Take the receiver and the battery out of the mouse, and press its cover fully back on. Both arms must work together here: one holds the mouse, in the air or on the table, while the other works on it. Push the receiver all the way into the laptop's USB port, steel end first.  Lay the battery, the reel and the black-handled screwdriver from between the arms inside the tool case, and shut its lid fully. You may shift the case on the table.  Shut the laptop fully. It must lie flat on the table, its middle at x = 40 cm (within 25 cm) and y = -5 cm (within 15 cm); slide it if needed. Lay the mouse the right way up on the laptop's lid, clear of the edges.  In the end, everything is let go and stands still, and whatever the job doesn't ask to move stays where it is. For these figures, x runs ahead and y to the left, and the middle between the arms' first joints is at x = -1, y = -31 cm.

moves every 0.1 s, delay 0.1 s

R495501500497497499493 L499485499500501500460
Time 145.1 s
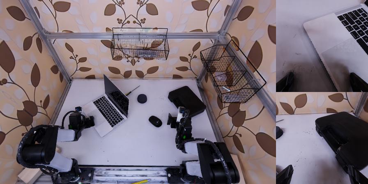C550 R561700369506537593600505491093 L406718369492566575598492518093

R491502500494493497493 L498470498500502500460
R487501500491490496500 L497455499501502500460
R489496503494491496500 L497462501501502501460
R487497502493490496500 L507471503499507501460
R485502500490488495500 L516478504497512501476
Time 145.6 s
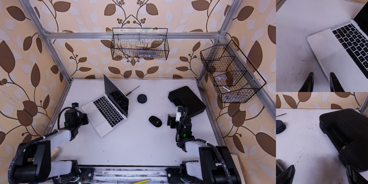C550 R558701368501543590600501498086 L406705370493562578598491516015

R483501500489487495500 L521473508498516501494
R481499501489486495500 L526463514502519501500
R480500499489485494500 L531461516504521501500
R481502498489486494500 L531466514503520501500
R482502497488486494500 L532466514503521502500
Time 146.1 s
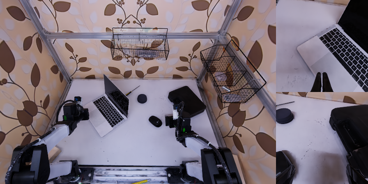C550 R553702369491555583599496513086 L413695374506562578600492499000

R482502497488486494500 L532465514504521502500
R483503498488486495500 L531468514503521502500
R482506496487486495500 L531470514503521501500
R481507495486485494500 L532471514502522501500
R482505495487486495500 L531471513502521501500
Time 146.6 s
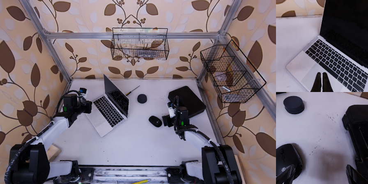C550 R547703369483566573595492529086 L423682381523558578597494476000

R482504496487485495500 L533469513503522501500
R482504495487485495500 L534468513503522501500
R483504495487486495500 L532471512503521501500
R482504494487486495500 L533470512503521501500
R483504493486485494500 L533470511503522501500
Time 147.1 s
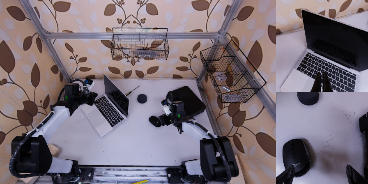C550 R541704369477577559589492545086 L433670388540556573589496454000

R483504493487486495500 L532471510503521501500
R484504492487486495500 L534473512502520501500
R485504491487487495500 L535477512501519502500
R485504492487487495500 L535480513500518502500
R488503492490490497500 L527486508499514501500
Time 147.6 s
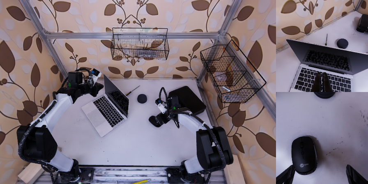C550 R535705369475586544580493560086 L444659395554554565577500436000

R490503492490491497500 L523492506498510501500
R491502491491492498500 L520496505498507502500
R491501494492492498500 L520497507498506502500
R491500494493493499500 L517498507498504502500
R493500494493494499500 L513498507499503501500
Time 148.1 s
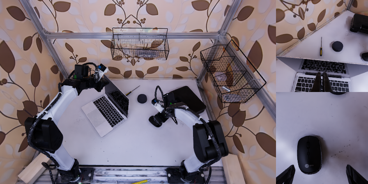C550 R532706368475591534574495567086 L452656399559556558570500429000

R493500494494494499500 L510498506499502501500
R494500495495495499500 L509498506
R493500495495495499500 L509497507499502502500
R494500495495495499500 L510497507
R494500496495496500500 L508497506
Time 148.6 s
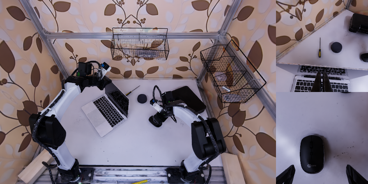C550 R530707367475592529570497571086 L456656401560557556569500427000

R496500496496497500500 L506500503
R496499496496498500500 L503500502
R496499496497498501500 L503499502
R496498497498498501500 L503499502
R497499497 L503498502
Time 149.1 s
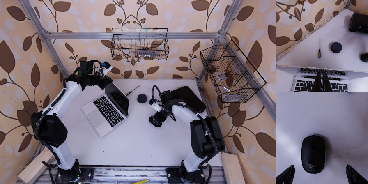C550 R530707367475593526569498572086 L457656402559558556569500427000

R498500498 L503498502
L502499501
hold
hold
hold
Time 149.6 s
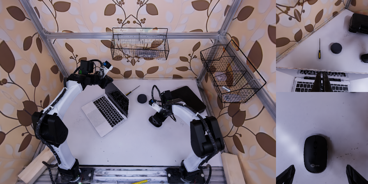C550 R529707366474593525568500573086 L457655403560558556568501427000

R496505499 L511501509499500502500
R493510497 L523501519497500503500
R491513496 L528501522496500504500
R492519495 L526515520492499507500
R493523495499504499500 L519528516488497510500
R496519498500504499500 L509527510489497508500
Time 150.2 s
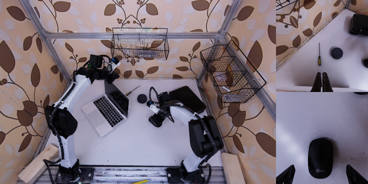C550 R525710365473593524566500575086 L468655411558561554566504425000

R499518500501504499500 L503538503487497510500
R503518502502504499500 L497544498485497511500
R504521502501504499500 L492544496485497514500
R504523501501504499500 L487548490484498516500
R504517502501503499500 L476541477484499516500
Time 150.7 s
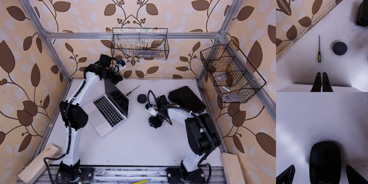C550 R524716364473593523566501575086 L471667415549575545567502426000

R504510502501503499500 L467530469485499515500
R504505503502503499500 L469518472489499512500
R504504502501503499466 L462514465485498515500
R504504501501503499466 L454516459480497518500
R505504500501503499482 L456516460479497517500
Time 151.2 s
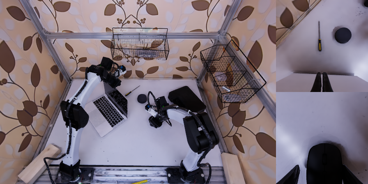C550 R523718364473593524567501575063 L465674409538584539565505424000

R505504499500503499495 L453517459481497514500
R505504499500502498495 L452520459483498512500
R503504498500501498495 L455520461485498510500
R503504498500501499505 L453513462490497508500
R504504498 L455506463494498505500
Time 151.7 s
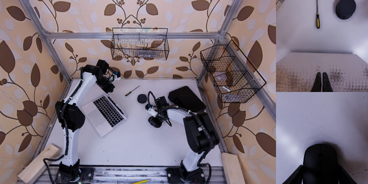C550 R523718365473593525568500574057 L453678398526593524565502424000

R504504498 L461501469497498503500
R503500498 L463499473
R503496498499499498500 L463502474
R503495498 L467504475
R503495498499492498500 L468508476
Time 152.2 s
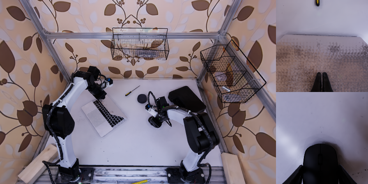C550 R523718365472593525568500574057 L440682387523595520566500425000

R503495498499486498500 L470513477
R502496498499485499500 L473514478
R501496499499483500500 L473518478
R499496498499480500500 L473522478
R499496498499482500500 L476521479
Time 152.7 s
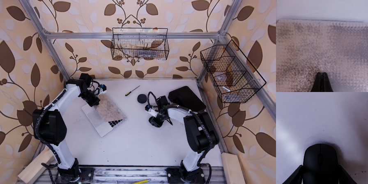C550 R524718365472593522558498581057 L430689380523595521566501425000

R498497497498482500500 L477524480
R498499496498481501500 L478527481
R498499496498484501500 L481523483
R498502495498488501500 L482526484
R499505494497492501500 L483529486
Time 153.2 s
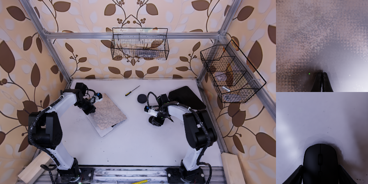C550 R524718365468593518543497590057 L423701373523595520566500425000

R499504495497494501500 L487521488
R499505494497496501500 L490517490
R499505494496497500500 L493513493
R500505493496497500529 L493517492
R500505493496497500529 L493519491
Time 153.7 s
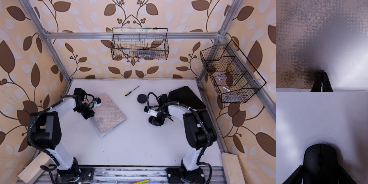C550 R524718365467593517540497592062 L419710371522595521566501425000

R500503494496497500517 L493521491
R499499496 L494523491
R498482499 L495519491
R498466501 L496514492497499498500
R501454502503504504500 L496509492497498498500
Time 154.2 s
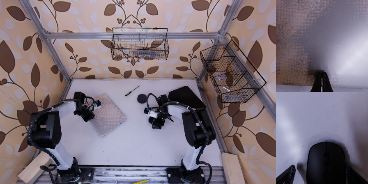C550 R525719363468594512537501593084 L418715370522595523565503424000

R505449499506508506500 L497507491497498498500
R512457495508514509500 L497507491497498499500
R516471493509519511500 L498507490497499499500
R518484491508523512500 L498506491497499499500
R517487496510524513500 L499505491497499499500
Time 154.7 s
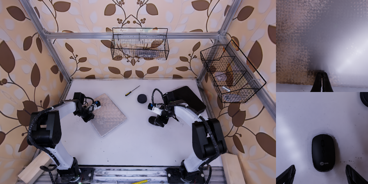C550 R529706361464591522548498588084 L418716370523594524566503425000

R515483503513524514500 L499505492497499500500
R515480506516525515500 L499505492497499500500
R515479507516525515500 L499504493497500501500
R515478507516525515500 L499504493497500501500
R518477509516525515500 L499504493497500501500
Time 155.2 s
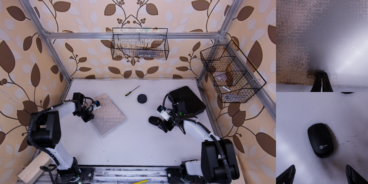C550 R537705356462583541572498570084 L418716370524594524566502425000

R521477509517525514500 L499504493497500501500
R529475511516526512500 L499504493497500501500
R536474512516527509500 L499504493497500501500
R528476513513520506500 L499504493497500501500
R531478512512519504500 L499504493497500501500
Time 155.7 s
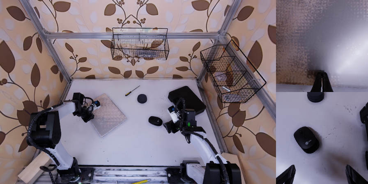C550 R547700356468571563590501544084 L418716370524594524566502425000

R536480511511520502500 L499504493497500501500
R535482510510519501500 L499504493497500501500
R538480509511520501500 L499504493497500501500
R541479510512521500500 L499504493497500501500
R538481508511519500500 L499504493497500501500
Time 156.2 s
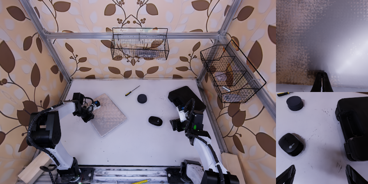C550 R559696358481566573597501524084 L418716370524594525566502425000

R538479509512519500500 L499504493497500501500
R537479509512518500500 L499504493497500501500
R537479508511519499500 L499504493497500501500
R527481507510514499500 L499504493497500501500
R523481507510512499500 L499504493497500501500
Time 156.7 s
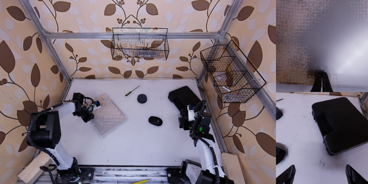C550 R573694359497561579600501503084 L418716370524594525566503425000

R523481507510512499500 L499504493496500501500
R523481506510512498500 L499504493496500501500
R521482506509511498500 L499504493496500501500
R519483506509510498500 L499504493496500501500
R518483506508509498500 L499504493496500501500
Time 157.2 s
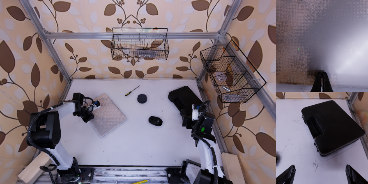C550 R578692360505559581600502493084 L418716370524594525566503425000

R518483506508509498500 L499504493496500501500
R517484505508509498500 L499504493496500501500
R517483506508508498500 L499504493496500501500
R514484506508507498500 L499504493496500501500
R511485506507505498500 L499504493496500501500
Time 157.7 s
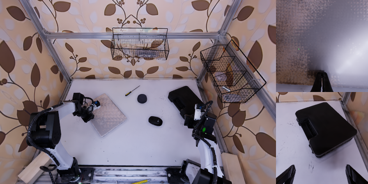C550 R582691360509557581599502487084 L418716370524594525566503425000

R509485506507504498500 L499504493496500501500
R508486506507504498500 L499504493496500501500
R508485506507504498500 L499504493496500501500
R508485506507504498500 L499504494497500501500
R507487505506503498500 L500504494497500501500
R505490503505503498500 L500504494497500500500
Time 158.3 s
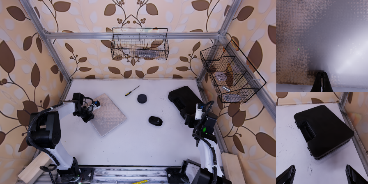C550 R583689361511555583599502485084 L418716370524594525566503425000

R503493502503502498500 L500503494497500500500
R501495500 L500504494497500500500
L500504494497500500500
R499501499 L500503494
R498502499 L500503495
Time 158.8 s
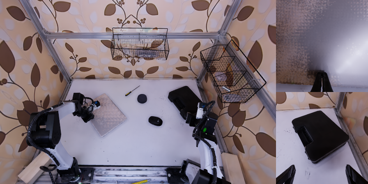C550 R585686361515551585598501482084 L418716370524594525566502425000

R498503499 L500503495
R499503499 L500504495
R499503499 L500503495
R499502499 L500503496
R499503499 L500503496
R499502499 L500503496
R499502499 L500503496
R499502499 L500503496
R499502499 L500503496
L500503496
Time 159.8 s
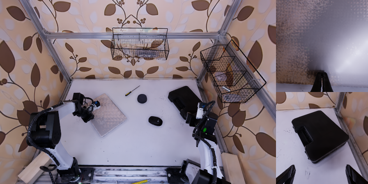C550 R585687361515552584598501482084 L418716370524594524566502425000

L500503496
L500503496
L500503496
L508484496499502498540
L516464497499505497540
L529464502503509494540
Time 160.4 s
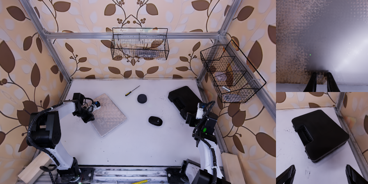C550 R585687361515552584598501482084 L419716367525595519566497425027

L539465515510512490540
L543468524516513488535
L549468529519514484516
L553468534520514482500
L551469535521513482500
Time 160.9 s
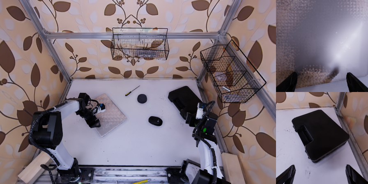C550 R585687361515552584598501482084 L429714361533594506556486418082

L555470537521514480500
L557471537521515479500
L554471537520514480500
L557469536520515479500
L559468536520515478500
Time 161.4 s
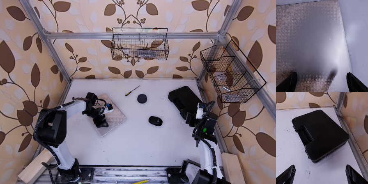C550 R585687361515552584598501482084 L444713362547588503540482410082

L556468535520514478500
L558468533520515477500
L560467532519515476500
L557466531519514477500
L560467529518515476500
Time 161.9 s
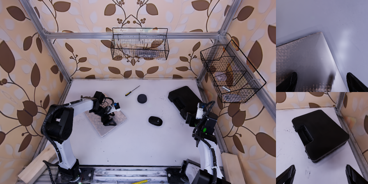C550 R585687361515552584598501482084 L459713364560580498524480405082

L561466528518516475500
L558467527517515476500
L559466525517516476500
L561465523516516475500
L557463523516515475500
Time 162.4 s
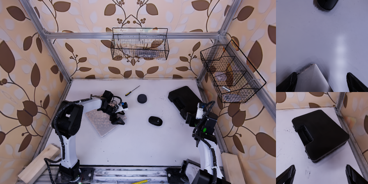C550 R585687361515552584598501482084 L474713366570570489506479402082

L559462522516516474500
L560462520515516473500
L557463520514515474500
L558463517513516473500
L559462516513517472500
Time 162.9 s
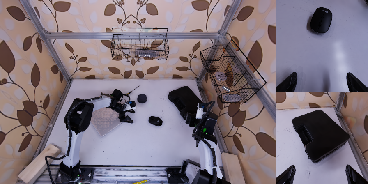C550 R585687361515552584598501482084 L490713369578559479488481402082

L554461515513515474500
L553465510511515475500
L549467506510514476500
L546469507510512477500
L539470505509510479500
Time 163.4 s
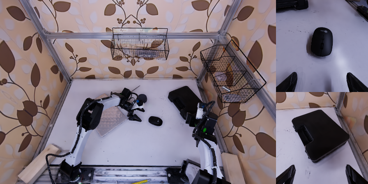C550 R585687361515552584598501482084 L506713371583547469472486405082

L532471506510508481500
L529471508511506482500
L526472508511504483500
L525473508511504484500
L524474508510504485500
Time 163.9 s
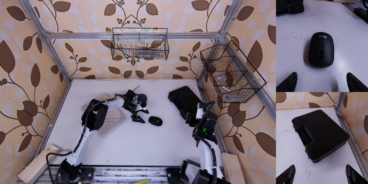C550 R585687361515552584598501482084 L512716369583543465467487406082

L523477506509504486500
L522478507509503486500
L523475508510503485500
L521474508510503486500
L518474507509503487500
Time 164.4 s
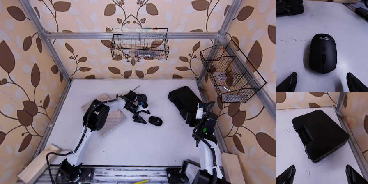C550 R585687361515552584598501482084 L514717369584542465466488407082

L516474507509503487500
L515473507509503487500
L515473507509503487500
L515473507509503487500
L514475506508503488500
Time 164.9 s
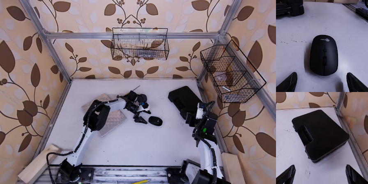C550 R585687361515552584598501482084 L515717369584540465466490407082

L511477506508502490500
L509481507507502492500
L506484507506501494500
L504486507505500496500
L503490505504500498500
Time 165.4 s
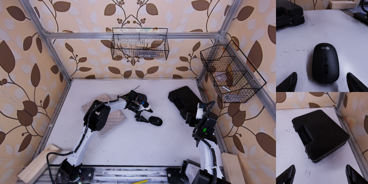C550 R585687361515552584598501482084 L518714370587535464463496407082

L501492504503500499500
L501493503
L500495501
L499497500
L499498500
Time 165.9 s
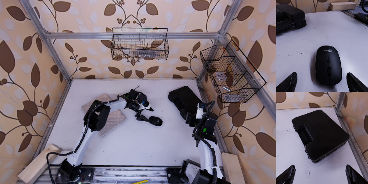C550 R585687361515552584598501482084 L519712371587534465463499407082

L499498500
hold
hold
hold
hold
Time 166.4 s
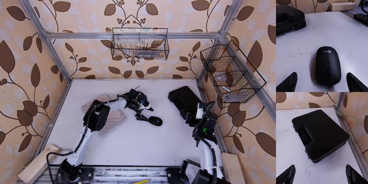C550 R585687361515552584598501482084 L519711370587534465463499407082

hold
L504506496
L508510490
L511514486500501500500
L513517483
L510514489
L508516492
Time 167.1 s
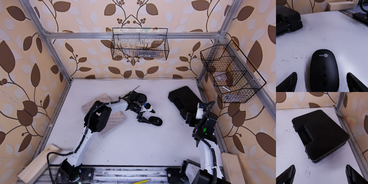C550 R585687361515552584598501482084 L522713366587534463461501408082

L508515495
L506515495
L507516495
L506518494498499502500
L506519494497499503500
